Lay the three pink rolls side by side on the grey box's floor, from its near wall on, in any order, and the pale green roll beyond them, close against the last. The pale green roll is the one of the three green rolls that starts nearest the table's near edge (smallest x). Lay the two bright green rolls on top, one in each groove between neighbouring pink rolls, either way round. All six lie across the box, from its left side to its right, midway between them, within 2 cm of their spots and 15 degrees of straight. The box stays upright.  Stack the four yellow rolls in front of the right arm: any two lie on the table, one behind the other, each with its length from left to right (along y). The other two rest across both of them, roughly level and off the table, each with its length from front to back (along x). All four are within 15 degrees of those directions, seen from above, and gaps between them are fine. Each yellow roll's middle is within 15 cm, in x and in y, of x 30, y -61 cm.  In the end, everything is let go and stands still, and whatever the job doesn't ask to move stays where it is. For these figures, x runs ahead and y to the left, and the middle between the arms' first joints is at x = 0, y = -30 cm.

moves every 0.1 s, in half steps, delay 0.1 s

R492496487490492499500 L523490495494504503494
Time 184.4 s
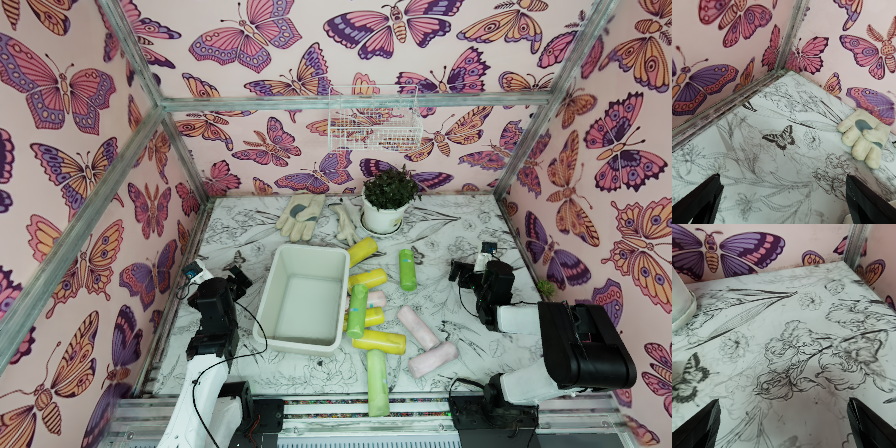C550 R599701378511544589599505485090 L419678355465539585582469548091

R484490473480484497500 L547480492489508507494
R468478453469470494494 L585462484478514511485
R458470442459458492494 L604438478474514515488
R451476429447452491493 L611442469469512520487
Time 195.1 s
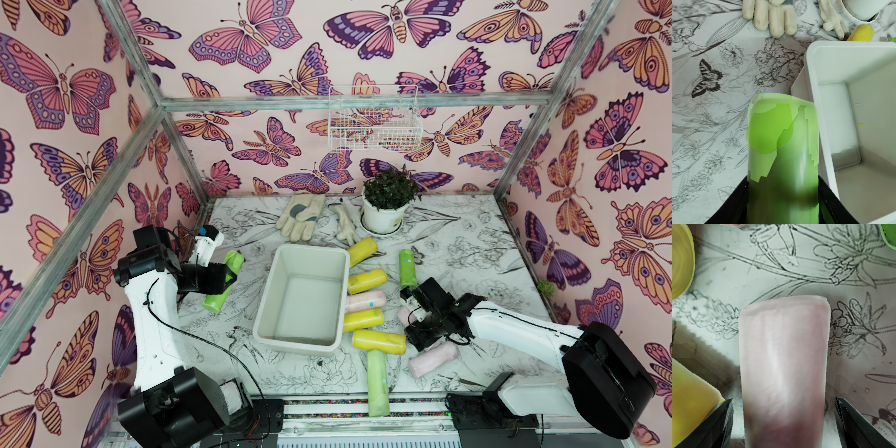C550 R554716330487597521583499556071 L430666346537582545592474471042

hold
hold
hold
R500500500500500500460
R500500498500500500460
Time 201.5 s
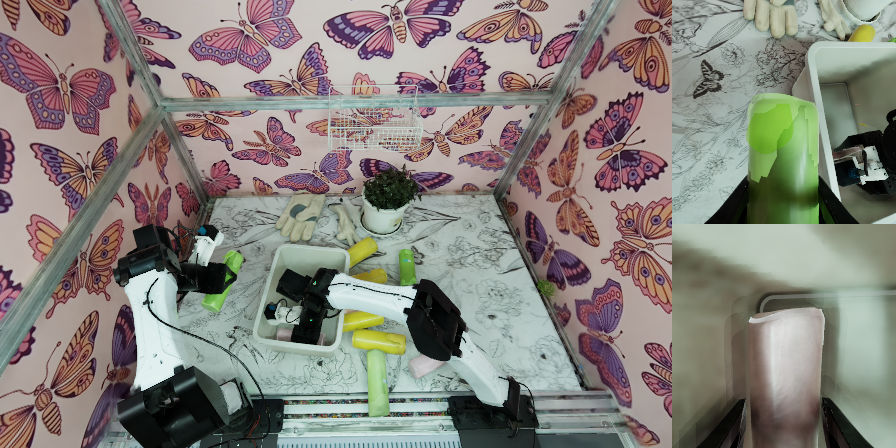C550 R471710324470594482512523597051 L430666346536582545592475471042

R519368525507498511500
R525348526510498518500
R531328523513498524500
R529306522516498529500
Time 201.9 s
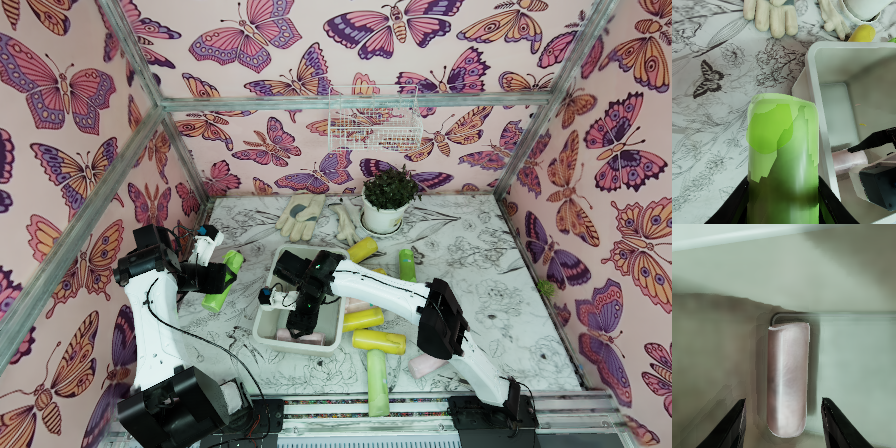C550 R470696327466592483510521597051 L430666346536582545592475471042

R568340507512490514518
R608388493507484493518
R655452475501480476514
R674484466502476470500
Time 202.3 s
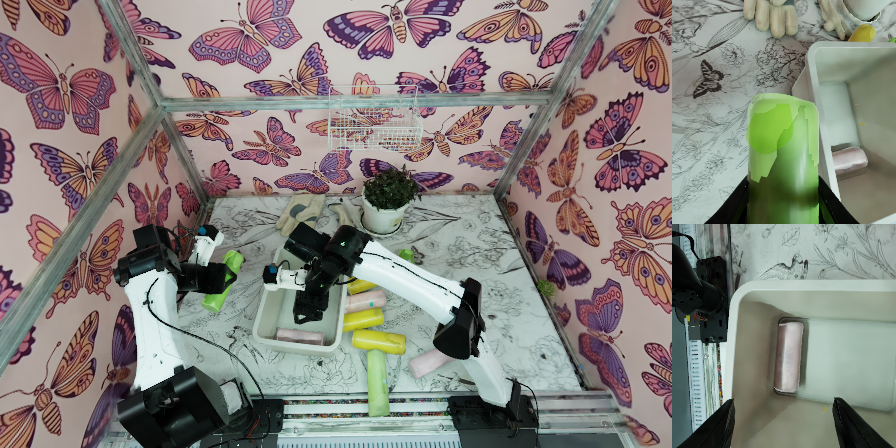C550 R476671328458590487504516599069 L430666346536582545592475471042

R683506461505474477500
R677506464510472487500
R667520473516470498500
R654530481521470507500
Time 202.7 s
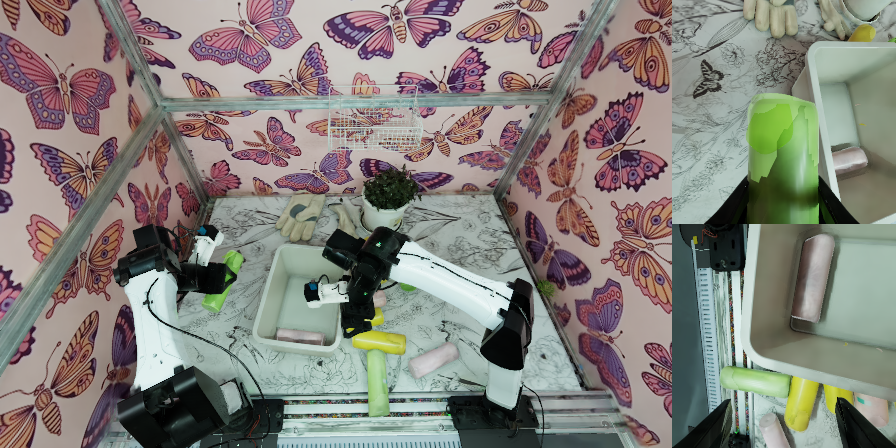C550 R504674320473594480495519598072 L430666346536582545592475471042

R646544484523468511500
R638550483522468513500
R636552483522466515500
R636554479522466515500
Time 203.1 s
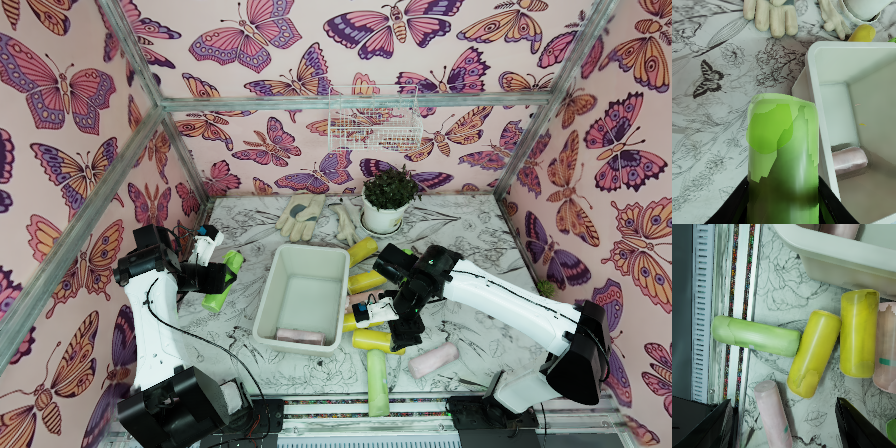C550 R529681315472594482482513598072 L430666346536582545592475471042

R633554476520464515500
R631554472518464513500
R605546474515466510500
R582538473511470508500
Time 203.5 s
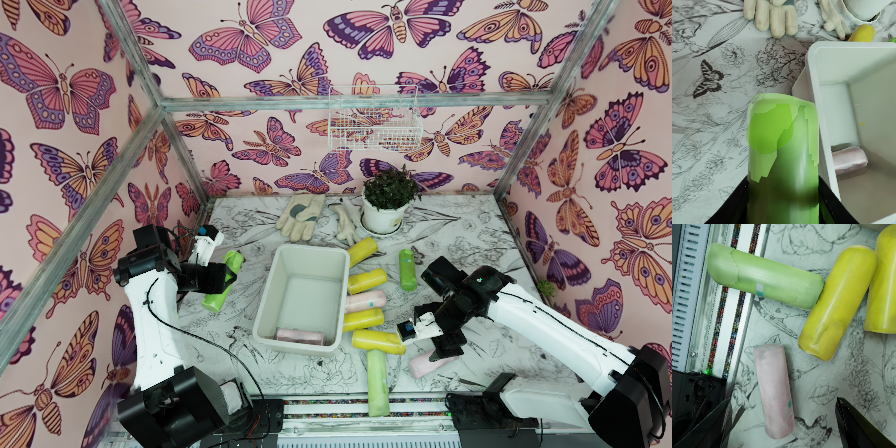C550 R548689312469594486473505596072 L430666346536582545592475471042

R548522476505474505500
R527514478502482502500
R513508480498488502500
R513508480496494501500
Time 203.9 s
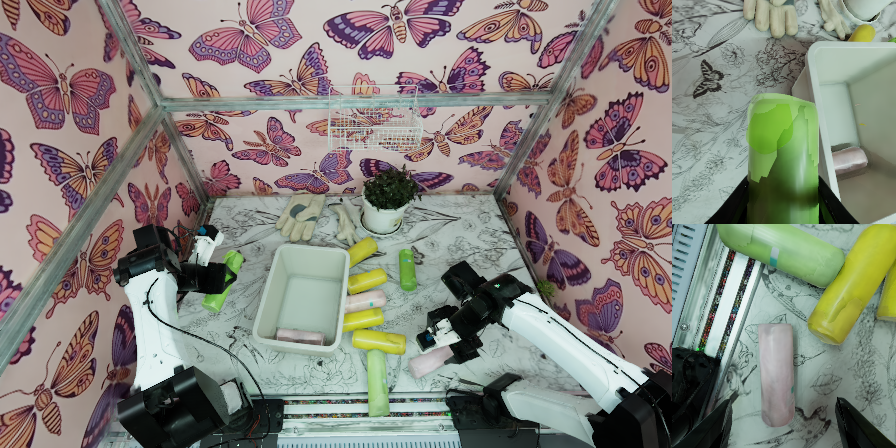C550 R557692312467594488462498592073 L430666346536582545592475471042

R513508480
R513508480
R511506481
R508504489
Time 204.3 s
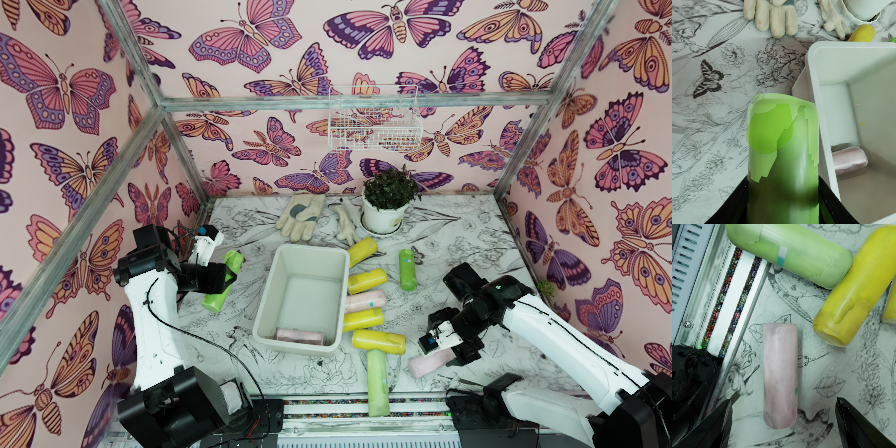C550 R558693310466593487460498592073 L430666346536582545592475471042

R505502495
hold
hold
hold
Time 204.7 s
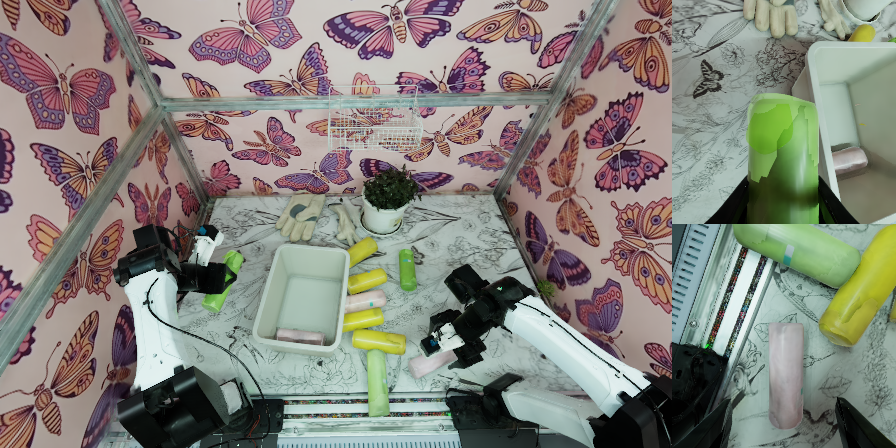C550 R559693309467593486460500592073 L430666346536582545592475471042

hold
R500520502
R501542504
R503568508
R499582518
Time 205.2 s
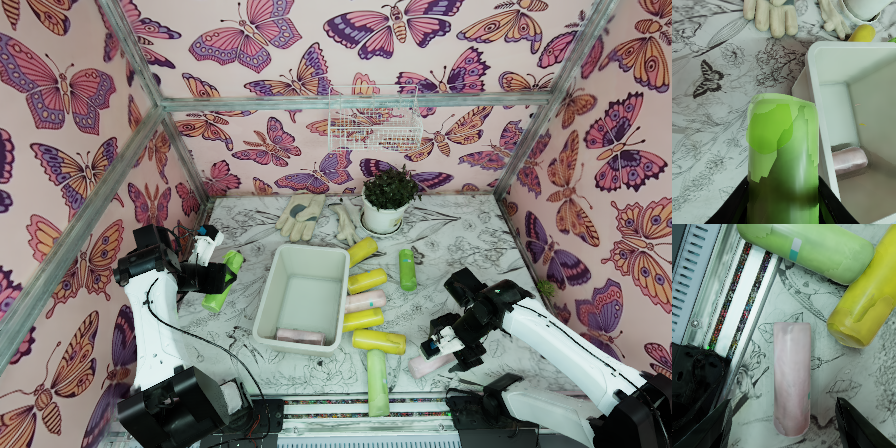C550 R560697307467593483460502592073 L430666346536582545592475471042

R495580523508500503500
R490574529512500504500
R488560531514500504500
R490552531514500504500
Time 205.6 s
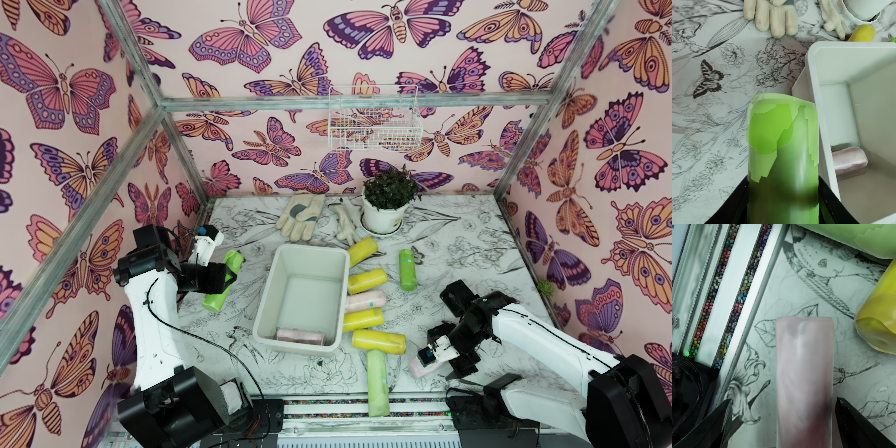C550 R561710306468593481461505592073 L430666346536582545592475471042

R490534527512500504500
R492518525512500504500
R493506523510500501500
R496502518508500501500
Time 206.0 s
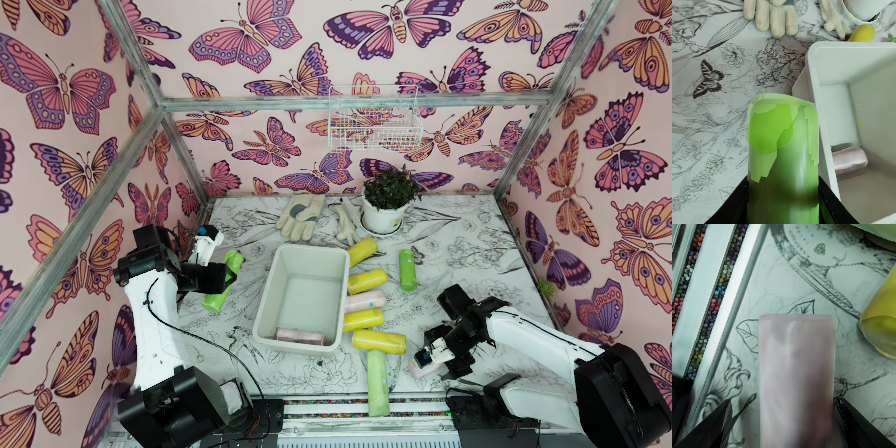C550 R560715308467593484461502592073 L430666346536582545592475471042

R496502514
R498502512
R499502508
R499502506
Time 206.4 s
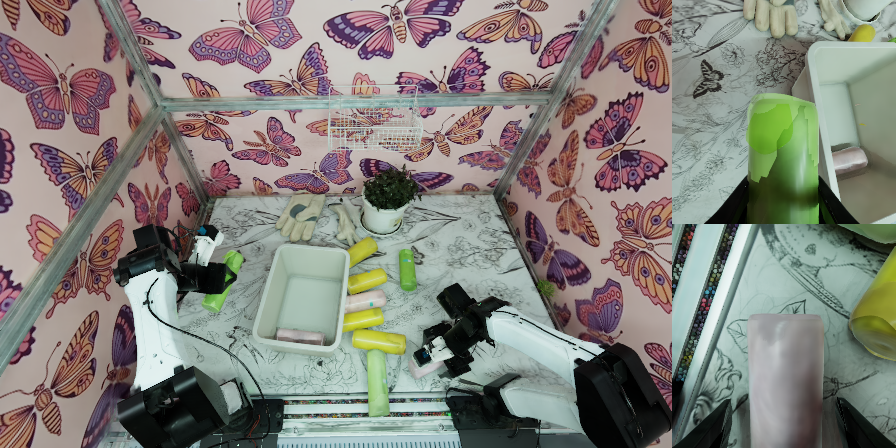C550 R559715309466593485461500592073 L430666346536582545592475471042

hold
hold
hold
hold
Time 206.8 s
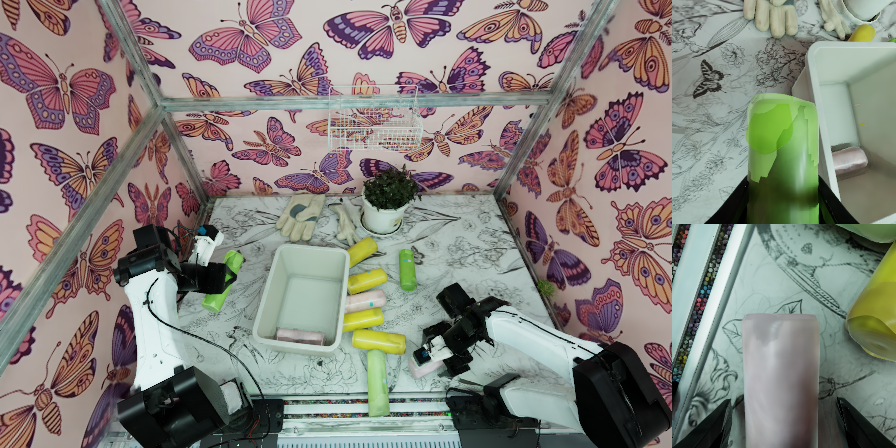C550 R559716310466593486461499592073 L430666346536582545592475471042

R502500500500500498460
R502500500500500500460
R502498500500500500465
R500498500500500500482
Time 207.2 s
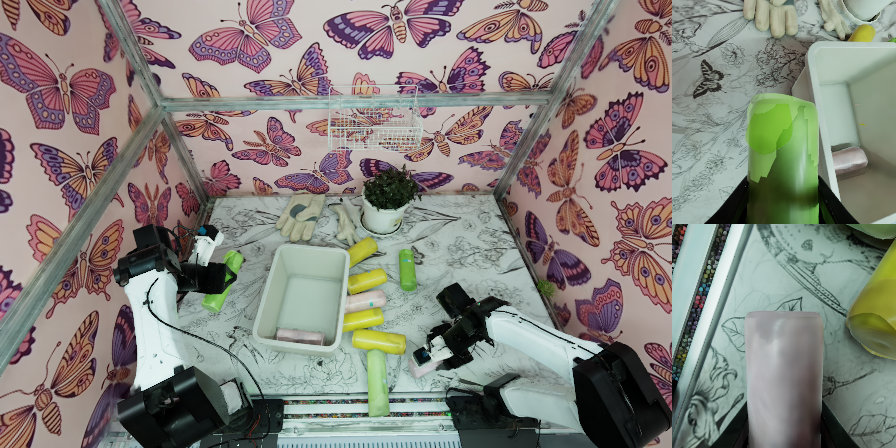C550 R559716310467593486461499592039 L430666346536582545592475471042

R500498500500500500485
R500498500500500500485
R500498500500500500485
R500472500
R500444498
R479406509498504502490
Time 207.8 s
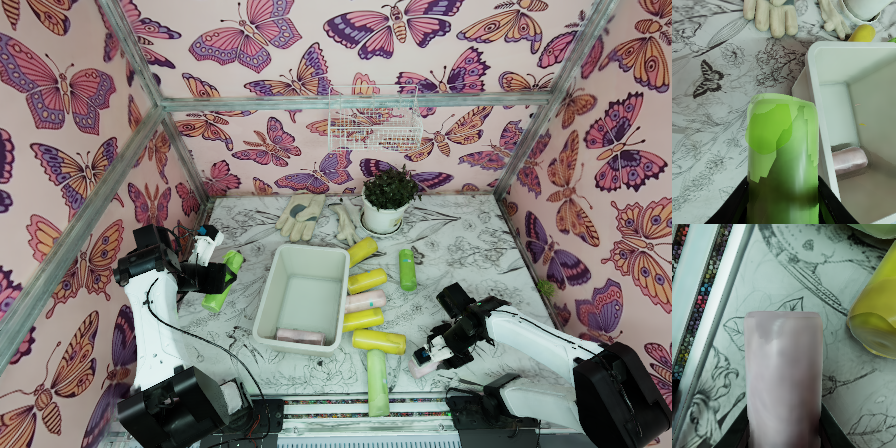C550 R559716310467593486461500592036 L430666346536582545592475471042

R460382513495508503490
R429382518489514505490
R407390517483522504490
R394400520477528505490
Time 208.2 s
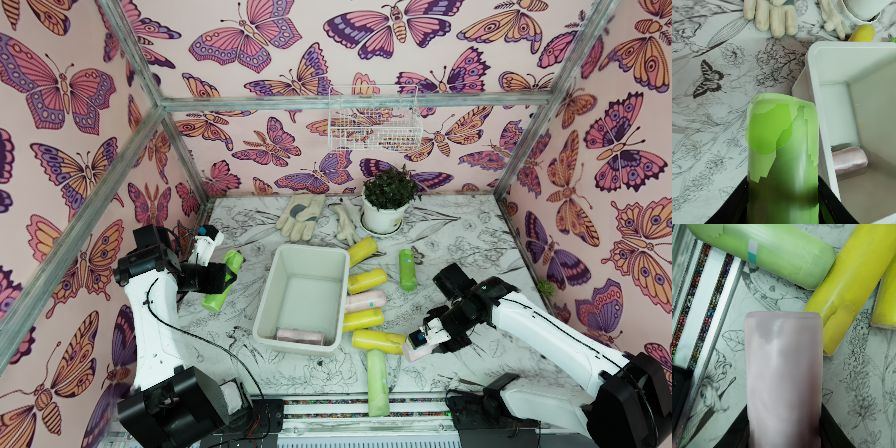C550 R552697316465593491462495592036 L430666346536582545592475471042

R388400525477532507490
R385398528479534509490
R381396530478534511490
R375410531478534511490
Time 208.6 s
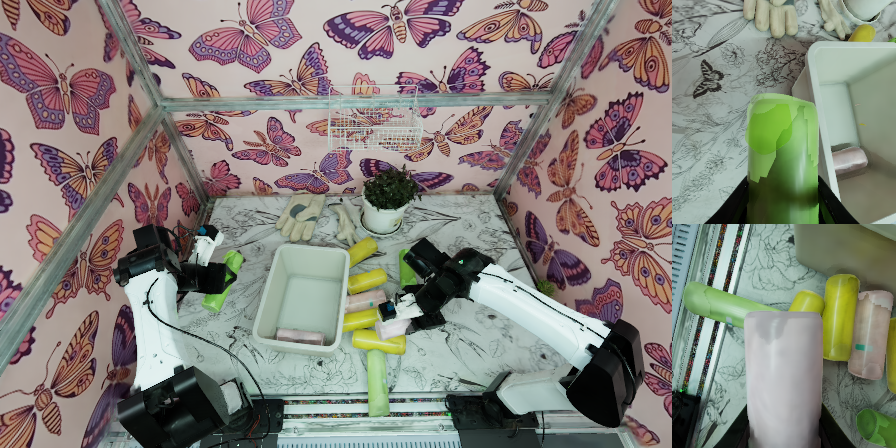C550 R534681323462592489473500596036 L430666346536582545592475471042

R368424534478534511490
R360452537478534511490
R353472542480532513490
R348488545482532514490
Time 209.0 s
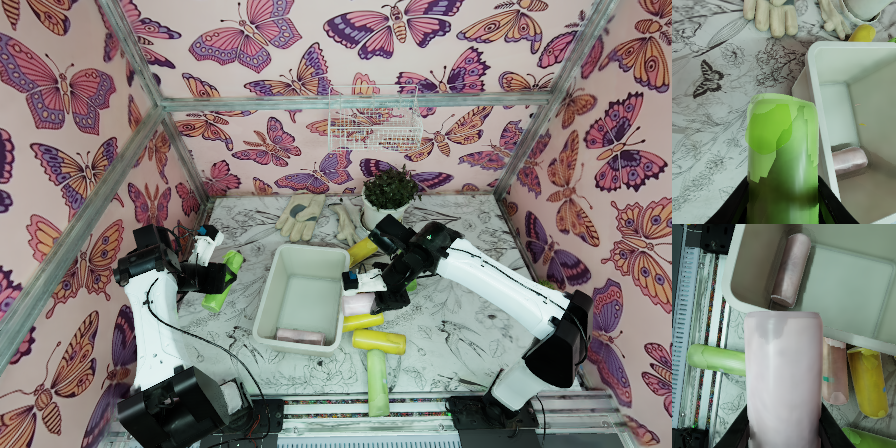C550 R513670330457590489486506599036 L430666346536582545592475471042

R341496551486532516490
R335496554487530518490
R334498558489530519490
R363532543488526511490
